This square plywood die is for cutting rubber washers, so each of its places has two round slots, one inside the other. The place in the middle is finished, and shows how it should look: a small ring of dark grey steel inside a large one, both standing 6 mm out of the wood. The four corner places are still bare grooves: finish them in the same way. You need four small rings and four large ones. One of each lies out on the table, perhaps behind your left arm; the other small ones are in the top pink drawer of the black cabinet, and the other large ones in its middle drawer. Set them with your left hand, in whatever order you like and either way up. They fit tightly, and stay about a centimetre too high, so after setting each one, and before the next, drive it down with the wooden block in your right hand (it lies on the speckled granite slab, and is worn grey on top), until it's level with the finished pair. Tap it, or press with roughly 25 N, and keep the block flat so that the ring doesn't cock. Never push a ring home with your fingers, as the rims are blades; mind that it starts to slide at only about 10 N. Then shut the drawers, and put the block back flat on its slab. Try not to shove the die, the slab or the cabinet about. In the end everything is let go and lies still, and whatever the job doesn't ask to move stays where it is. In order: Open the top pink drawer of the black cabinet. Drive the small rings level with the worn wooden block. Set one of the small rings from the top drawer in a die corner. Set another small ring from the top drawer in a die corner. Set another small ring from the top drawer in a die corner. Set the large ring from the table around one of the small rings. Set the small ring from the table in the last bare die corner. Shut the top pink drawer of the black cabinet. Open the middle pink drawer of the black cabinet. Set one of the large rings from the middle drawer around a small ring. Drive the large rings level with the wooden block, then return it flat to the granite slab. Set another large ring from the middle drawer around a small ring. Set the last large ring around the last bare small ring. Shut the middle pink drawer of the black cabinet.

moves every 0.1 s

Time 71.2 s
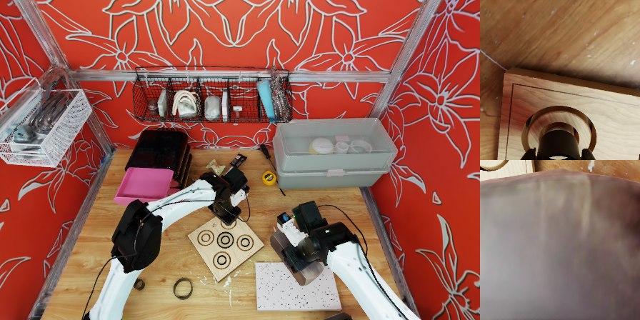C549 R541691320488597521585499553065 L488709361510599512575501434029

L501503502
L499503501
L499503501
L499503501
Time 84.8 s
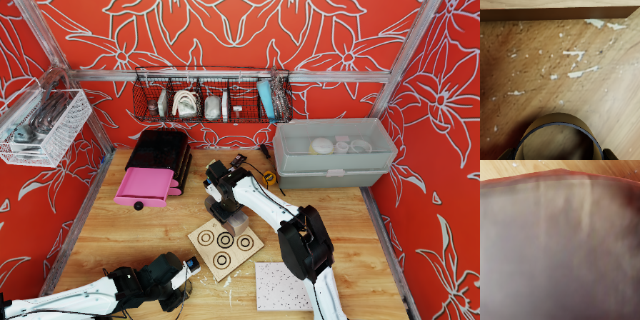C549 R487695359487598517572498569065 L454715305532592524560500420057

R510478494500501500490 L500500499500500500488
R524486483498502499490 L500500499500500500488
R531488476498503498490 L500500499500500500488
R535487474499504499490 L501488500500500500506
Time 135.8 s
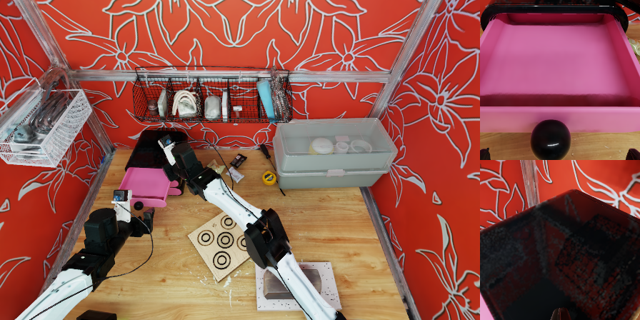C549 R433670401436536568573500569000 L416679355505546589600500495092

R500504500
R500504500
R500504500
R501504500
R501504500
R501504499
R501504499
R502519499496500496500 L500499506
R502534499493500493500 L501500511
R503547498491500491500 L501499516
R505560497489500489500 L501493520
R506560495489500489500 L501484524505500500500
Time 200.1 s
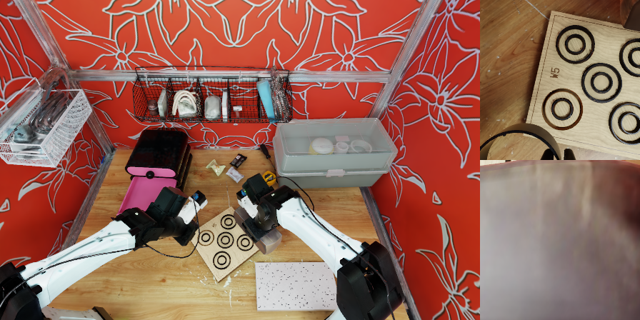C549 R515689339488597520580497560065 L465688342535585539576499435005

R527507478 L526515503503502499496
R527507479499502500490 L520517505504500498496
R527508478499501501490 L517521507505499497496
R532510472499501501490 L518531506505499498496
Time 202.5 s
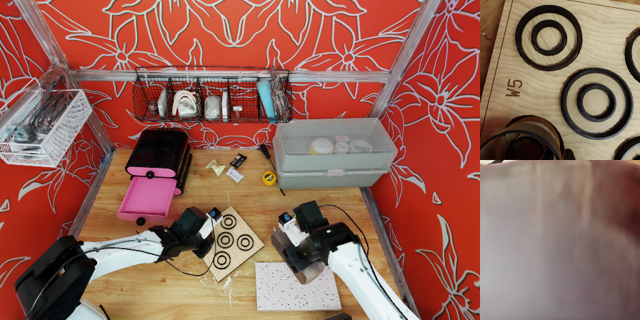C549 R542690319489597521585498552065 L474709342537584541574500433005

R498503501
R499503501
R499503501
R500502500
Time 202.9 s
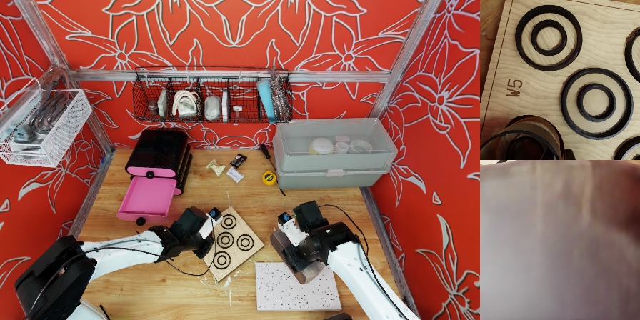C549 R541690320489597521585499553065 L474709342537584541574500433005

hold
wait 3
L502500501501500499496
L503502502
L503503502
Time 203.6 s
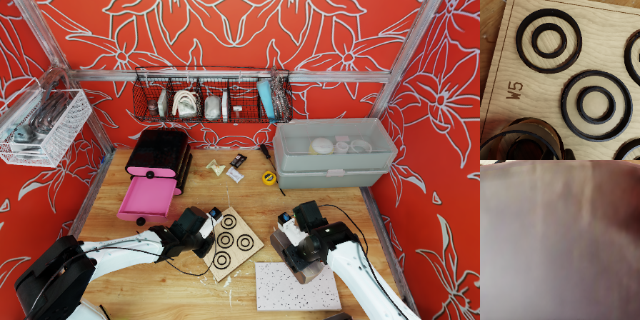C549 R541691320489597521585499553065 L474708342537583541574500433005

L502504501
L502504500
L501504500
L501504499
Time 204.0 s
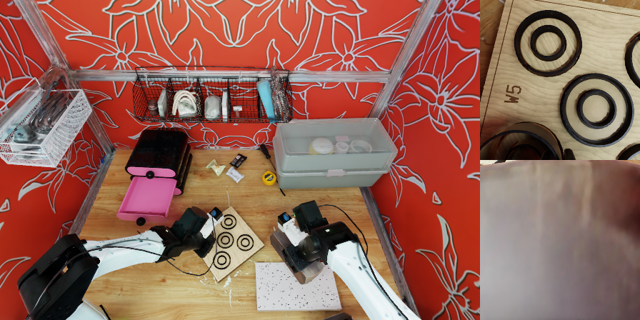C549 R541691320489597521585499553065 L475709343538583541574500433005

L500503499
L500503499
L499503498
L499503498
L499503498
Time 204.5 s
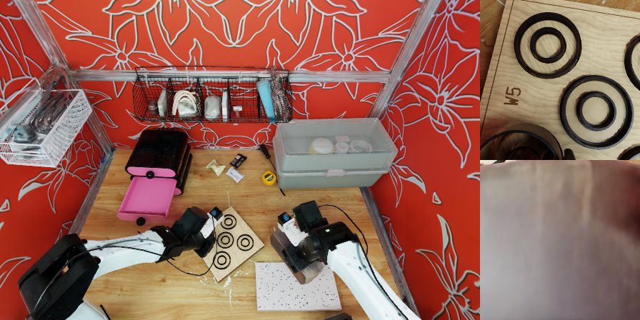C549 R541691320489597520585499553065 L475709343538582542574500433005

L499504498
L498504498
L498504498
L498503498
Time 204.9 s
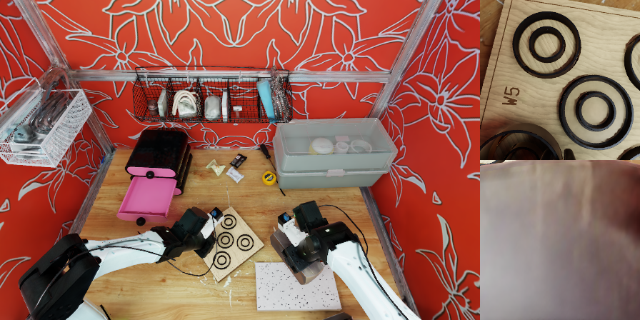C549 R541691320489597520585499553065 L475709343538583542574500433005

L498502499
L499501499
hold
hold
hold
L499500499
hold
L499500499
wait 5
L499502500
L499503500
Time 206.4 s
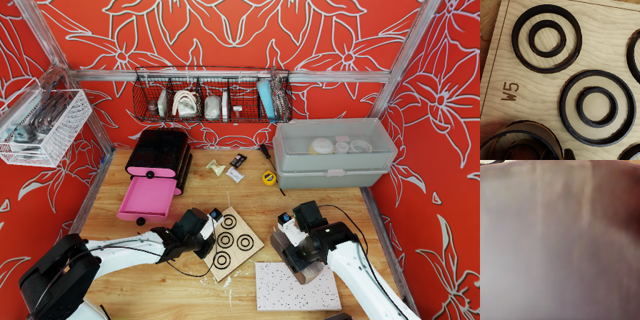C549 R541691320489597520585499553065 L474710342538583541574500433005

L499505499499500501496
L500504500
L500504500
L500504500
L500504500
L500504500
L500503500
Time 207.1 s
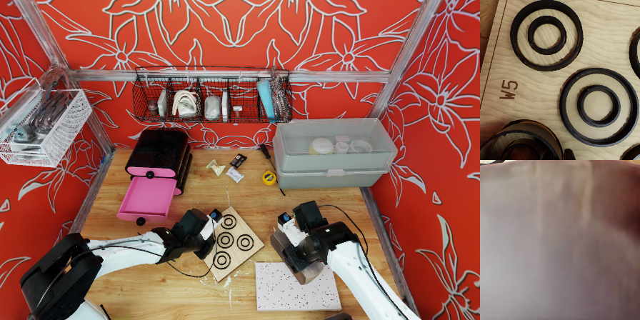C549 R541691320489597520585499553065 L474711342537583541574500433005

L500502500
hold
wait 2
L500501500499500500514
L499500500499500500508
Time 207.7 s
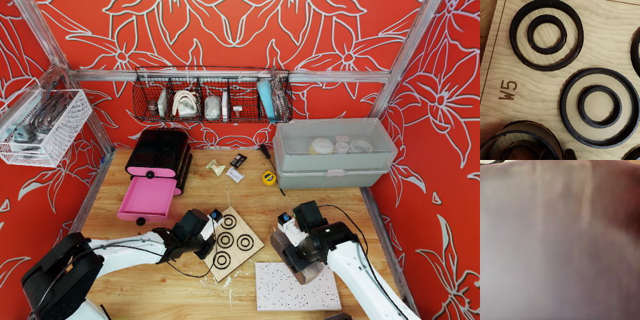C549 R541691320489597520585499553065 L474712342537584541574500433011

L500500500500500500506
hold
hold
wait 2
L500488501
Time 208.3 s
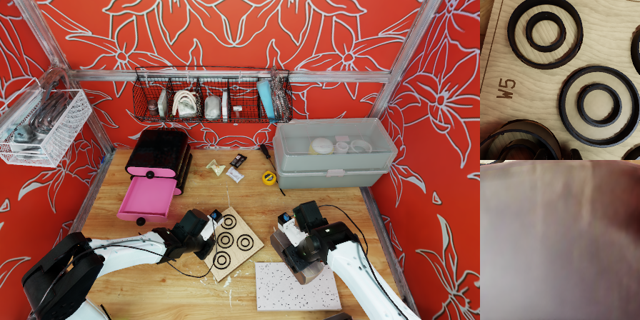C549 R541691320489597520585499553065 L474712342537584540574500433014

L500478501
R488499504 L497465500
R477499508500498500490 L494453501503499498500
R465497513501497500490 L482460498506495496500
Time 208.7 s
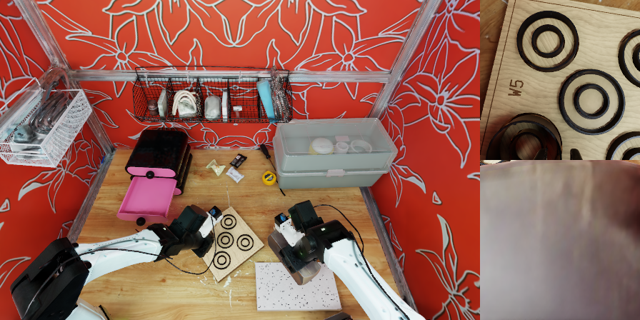C549 R538692319489598517584500554065 L474704342537583541574500433014

R457494518502497500490 L470474494508491496500
R458492522504499500490 L461489492508488497500
R458492524505501500490 L457495492508486497540
R459493523505501500490 L460491496510486496540
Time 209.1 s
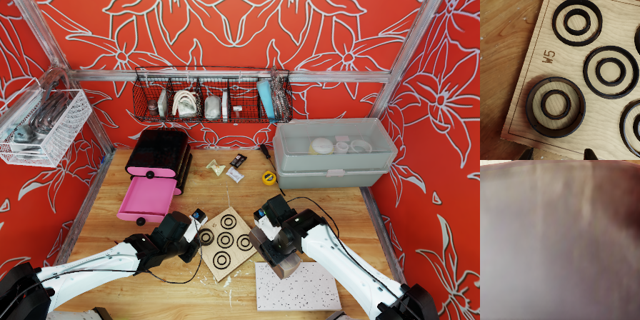C549 R524691324487598516580501559065 L462701337534580549581502441043

R460494521504501499490 L461486499512486494540
R459493521504500499490 L462485500513486494540
R459493521504500499490 L461486500513486494530
R459493521505500500490 L462487499513486494511
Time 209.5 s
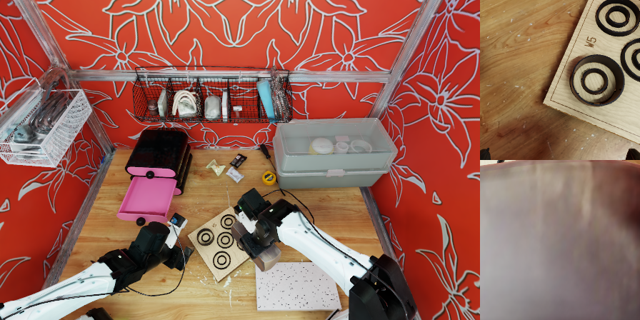C549 R510690329487598515578501562065 L449698335530573561588504453092

R459493520505500499490 L463488500513486494500
R459493519505499499490 L466489501513486494500
R460492518504499499490 L467490502512486495500
R460492517504499499490 L466490503512486495500
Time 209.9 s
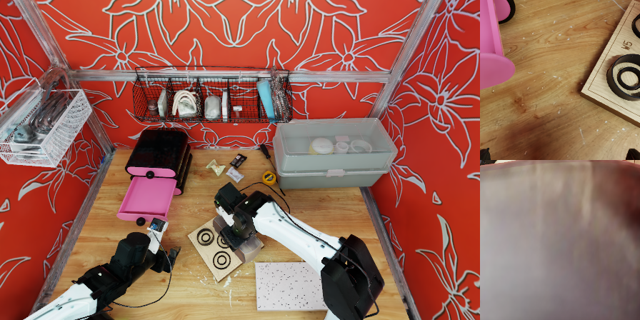C549 R495690335486598515576501565065 L437696334524565572594504466092

R462492516503499498490 L463489505512487495500
R463492515503499498490 L462489505511488495500
R462492514503498497490 L464489510511489496500
R463492514503498497490 L469490513511491496500
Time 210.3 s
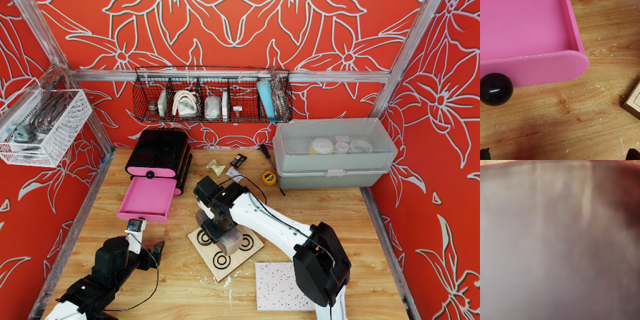C549 R481689340485598515574501567065 L423693336513556582599502483092

R466492512503498497490 L473491515511493497500
R479492508503499498490 L484492512510496498500
R485493505503500497490 L491490515510498498500
R489493504503500496490 L494490516510499498500
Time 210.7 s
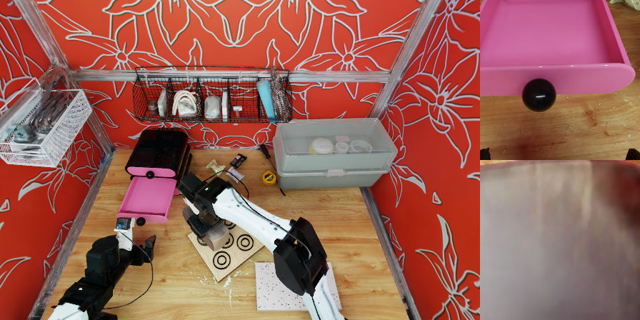C549 R472689343485598514572501569065 L416694339506552585600501492092

R487494505503500497490 L493491517509498498500
R488494505504500498490 L494491514509499499500
R494496503504500498490 L498489514509501499500
R499496501503500498490 L500490514508501499500
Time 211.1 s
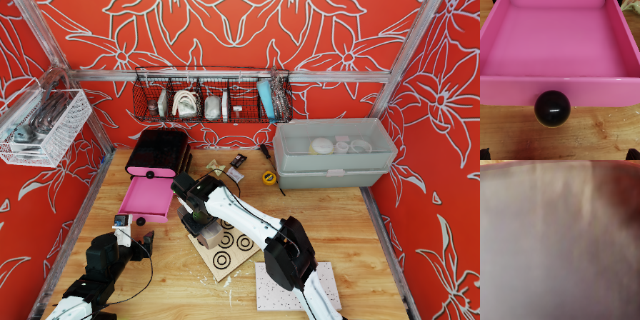C549 R468690344485598514572501570065 L414694342504550587600500495092

R501497501503501498490 L501492514507502500500
R501498502504501498490 L501492513506502500500
R500498503504501499490 L501490514507502500500
R499499503504501499490 L501489514507502500500
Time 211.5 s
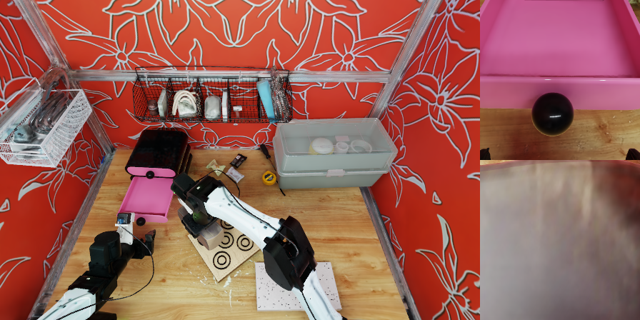C549 R468691344486598513572501570065 L414697344505552585600499495092

R499500503504501499490 L501486514508502500500
R499500503504501499490 L501484511508501500500
R499499502504501499490 L501483509508501500500
R500498502504501499490 L501483508508501500500
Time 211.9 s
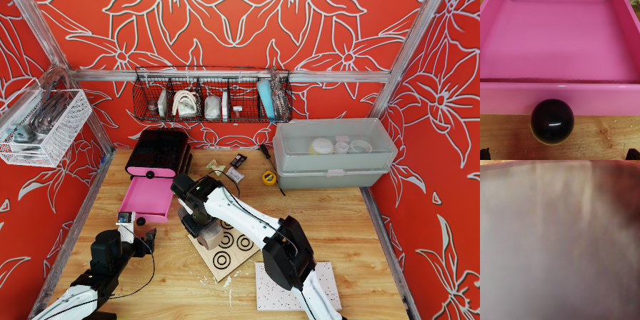C549 R468691344486598514572501570065 L414698346505551586600499495092

R500498502504501499490 L501484507507501500500
R500498502504500499490 L501485507506501500500
R501498501503500499490 L501487506505501500500
R502498500 L501489505504501500500
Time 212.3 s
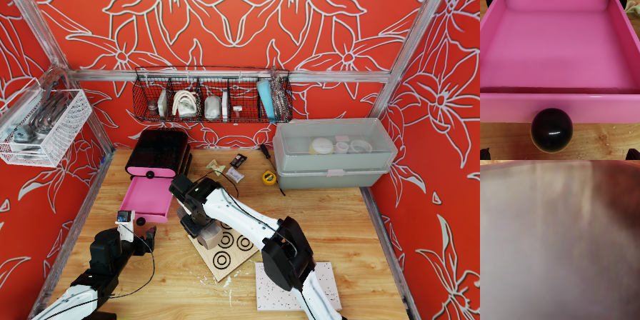C549 R467692345487598516572498570065 L414696347505548588600499494092

R503497500 L500491503503501500500
R502496501 L500495502
R501495501
R500495500
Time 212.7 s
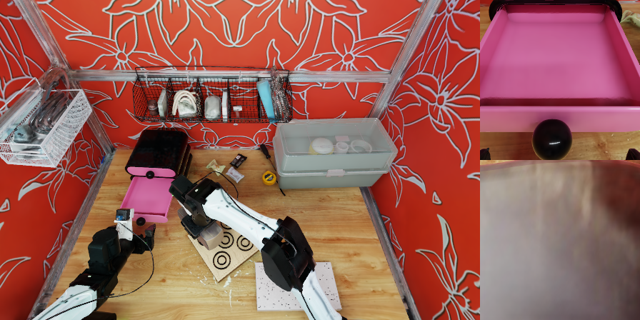C549 R468692345488598516572497569065 L414693348506546589600500494092

R500495500
R500495500
R500495500
R500495500
R500495500
R500495500
R500496500
R500495500
R500511500
R500526500
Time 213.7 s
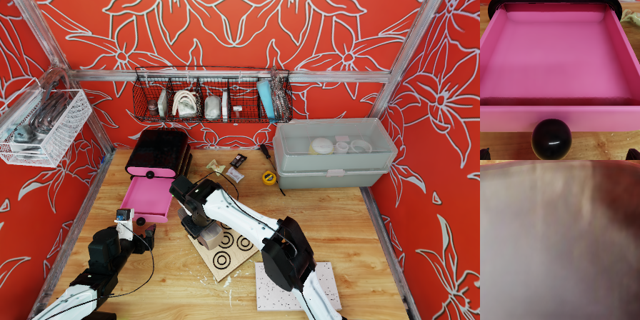C549 R468694345488598517572497569065 L414694348506546589600500494092

R500540500
R499536501
R501536499498500498490
R503536496496500496490
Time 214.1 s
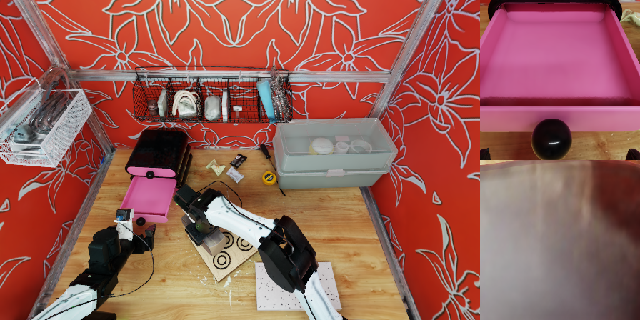C549 R469702344489598516572497569065 L414694348506546589600500494092

R509546491492500492490
R510544490492500491490
R513548488489500489490
R516555485487500486490
R516555484488500488490
R517554483490500489490
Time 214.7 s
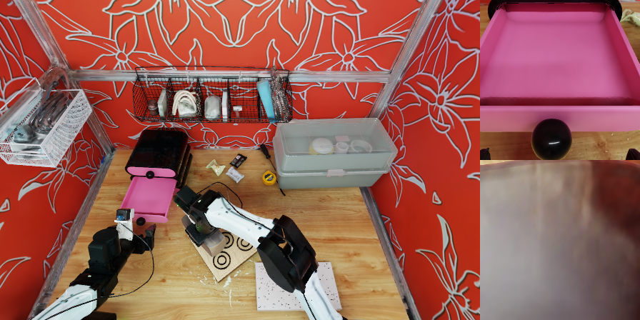C549 R469704344488598516572497569065 L414694348506546589600500494092

R511539489493500493490
R504524496497500497490
R499507500498500498490
R494491505500500500490
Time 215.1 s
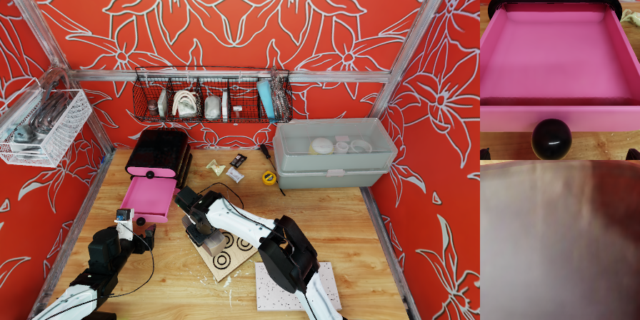C549 R469703343488598517572497569065 L414694348506546589600500494092

R495475504
R495461504
R509465496500496500490
R524477487499492499490
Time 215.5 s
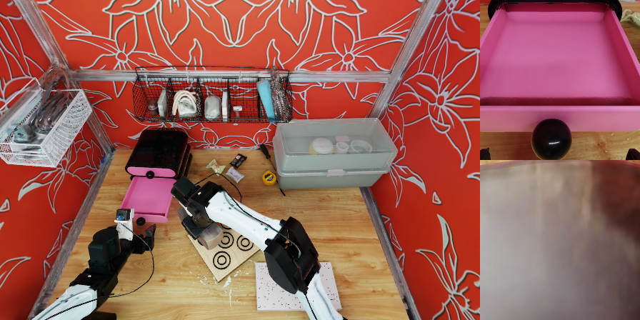C549 R468692345484597520571497570065 L414694348506546589600500494092

R530491482497491497490
R536500478496488496490
R535505481497486498490
R536508480497485499490
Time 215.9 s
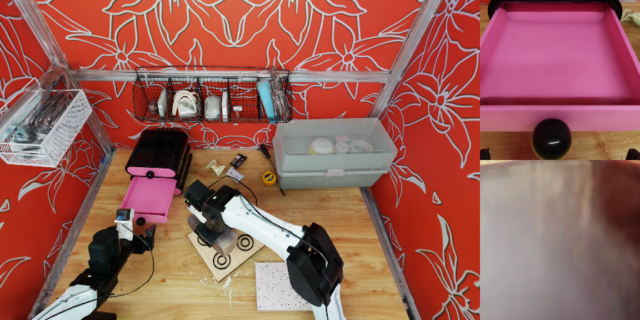C549 R480690337486598517564496577065 L414694348506546589600500494092

R523506487498488500490
R520505488499487501490
R520506486499485503490
R529509480497483502490
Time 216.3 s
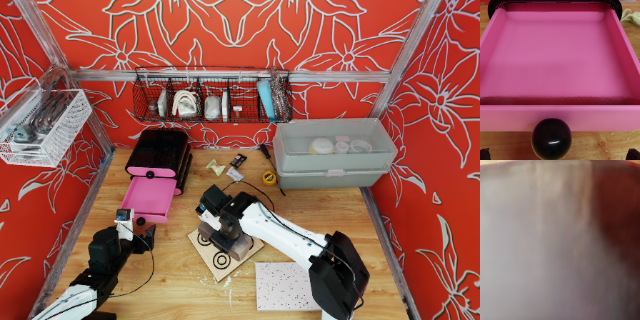C549 R490689332485597516556495583065 L414694348506546589600500494092

R523508484496487501490
R523508485496487500490
R522510483496485501490
R529513477496483501490
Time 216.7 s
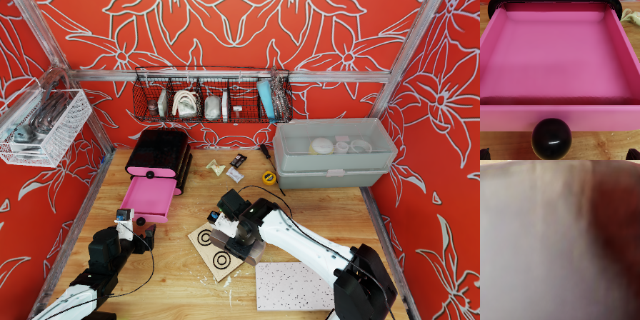C549 R500689327483597515546494588065 L414694348506546589600500494092

R522512480495487500490
R522512480494486500490
R521512481494485501490
R528514477494483501490
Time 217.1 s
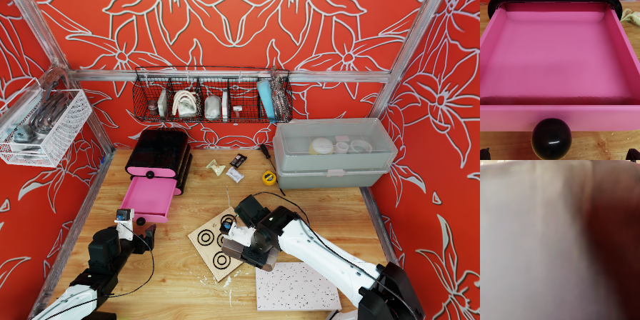C549 R510689322482597515537493593065 L414694348506546589600500494092

R522513479493486500490
R522513477492485500490
R523514475491484500490
R529515471491482501490
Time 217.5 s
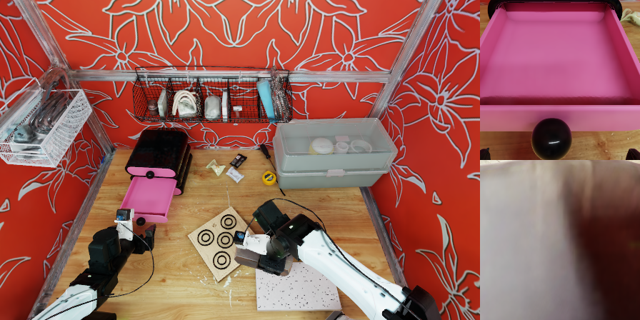C549 R520689318481597515527491596065 L414694348506546589600500494092

R521514475491486500490
R521514473490485500490
R522515472489483500490
R526516470488482501490
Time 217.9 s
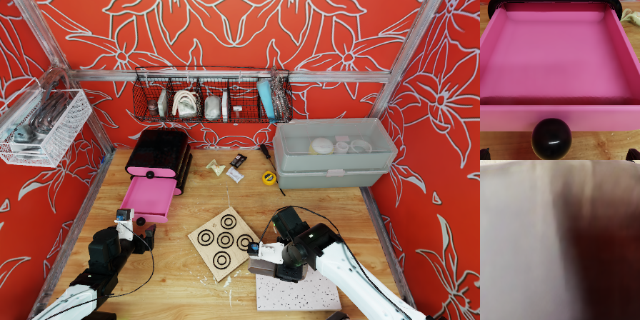C549 R530690313481597515516489598065 L414694348506546589600500494092

R521514472487485500490
R514515472487485500490
R509516474486485502490
R504516477486488503490
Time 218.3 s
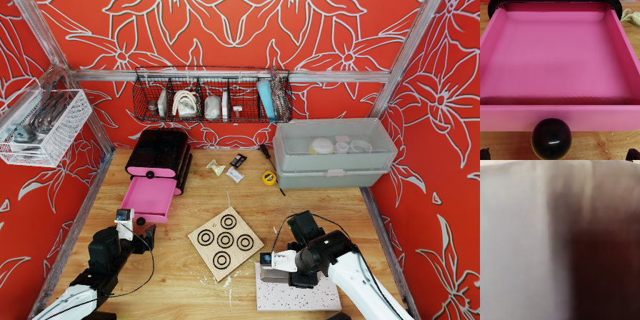C549 R537691309482598513506488599065 L414694348506546589600500494092

R502520479486491502490
R498522481486493503490
R497523482486495503490
R495519484487496504490
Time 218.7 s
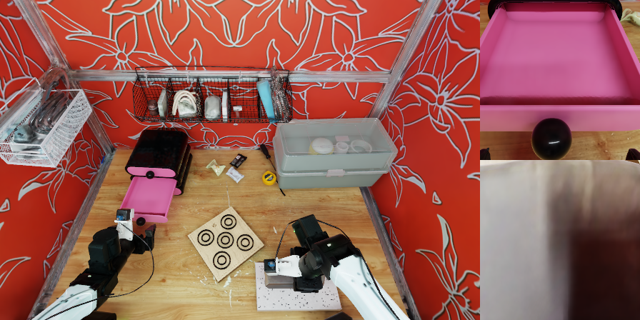C549 R540695307484598511502489599065 L414694348506546589600500494092

R493517486488497504490
R491517488488497505490
R491519488487498505490
R492520487487498504490
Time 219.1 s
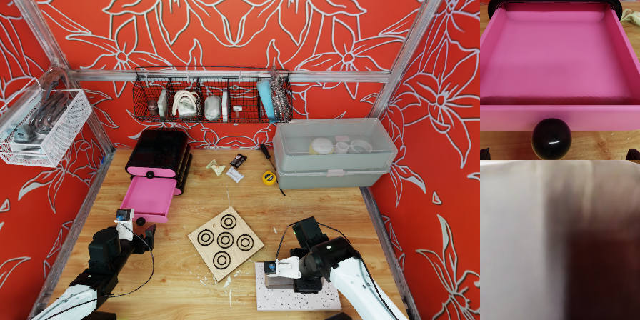C549 R540697307483598512501488599065 L414694348506546589600500494092

R492520486486498504490
R492518486486498504490
R492515486486498504490
R492513486486498504490
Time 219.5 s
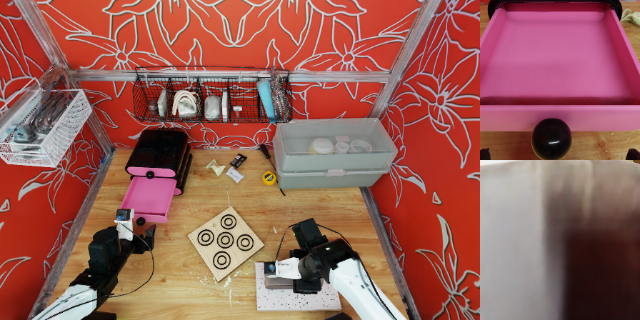C549 R540698308483598513501487599065 L414694348506546589600500494092

R492513485486498504490
R492513485485498504490
R492513484485498504490
R493512485486498504490
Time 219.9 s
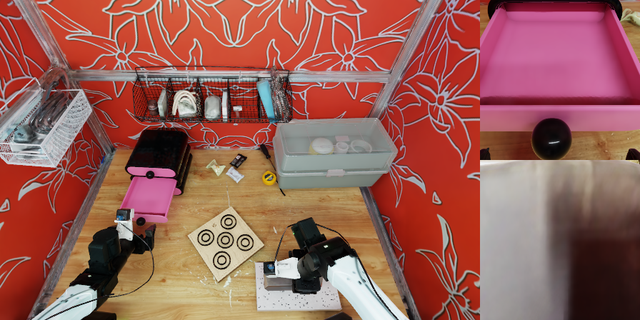C549 R539700307482598508500492600065 L414694348506546589600500494092

R494509487489499503490
R495505489492499503490
R497502492495499502490
R499501493496500501490
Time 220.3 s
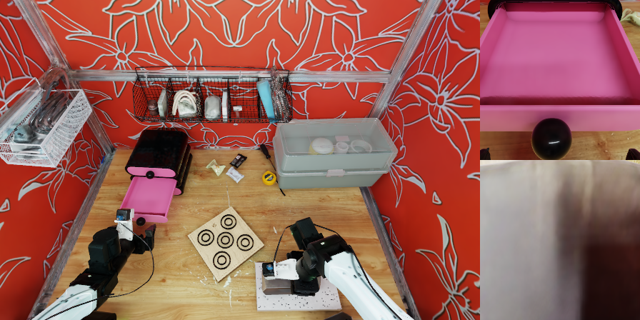C549 R538701305479598502500497600065 L414694348506546589600500494092

R500501494497500500490
R501501496
R501501497
hold
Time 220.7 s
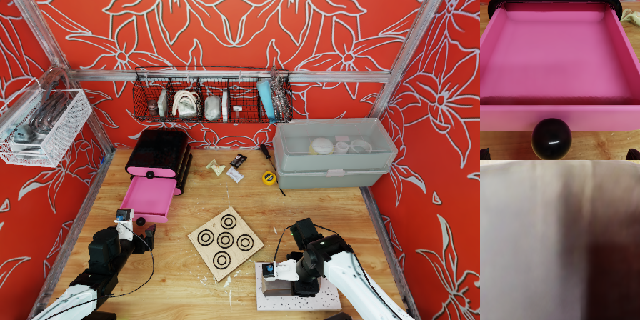C549 R538701304479598501500499600065 L414694348506546589600500494092

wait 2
R500503501
R500506501
R500508501
R500509502
R499509503
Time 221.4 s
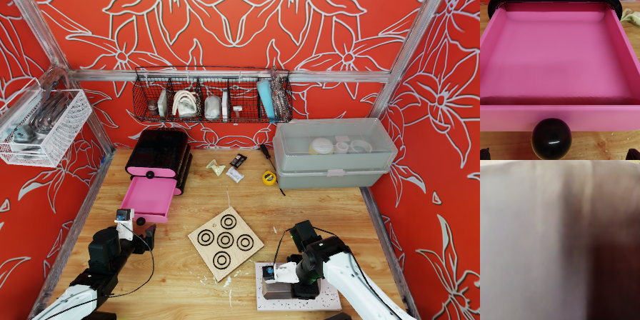C549 R538704303480598499500501600065 L414694348506546589600500494092

R499509504
R499506504502500500529
R499502504501500500529
R500502503501500500525
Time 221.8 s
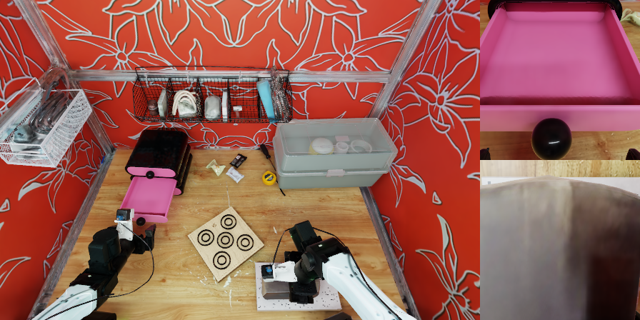C549 R536704305475597501499499600091 L414694348506546589600500494092

R505504500500500497500
R508505498499501495500
R510506498499501494500
R510506498499501494500
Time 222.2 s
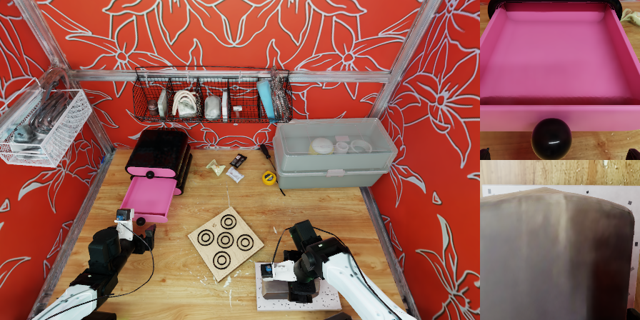C549 R535704305474597502499498600092 L414694348506546589600500494092

R513497490497500493500
R515488482495500494500
R512479484496500495500
R508472489497500497500
